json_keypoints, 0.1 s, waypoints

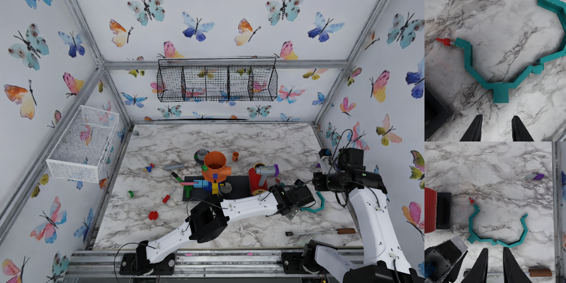R 246 -346 191, 47 1 -88, 0 -100 -1, 21. L 205 -247 63, 35 -36 -87, -70 -71 2, 35. Camera -114 60 881, 63 0 -77, -1 -100 0
{"right": {"points": [189.6, -346.5, 297.1, 246.4, -325.4, 191.5, 246.5, -366.1, 191.3]}, "left": {"points": [164.1, -204.0, 167.4, 186.3, -266.7, 63.9, 224.7, -228.0, 63.0]}}

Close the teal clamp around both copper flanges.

{"right": {"points": [188.7, -346.0, 296.6, 245.6, -325.0, 191.0, 245.8, -366.2, 191.0]}, "left": {"points": [162.5, -209.4, 156.8, 185.6, -269.9, 52.0, 223.7, -230.0, 51.9]}}
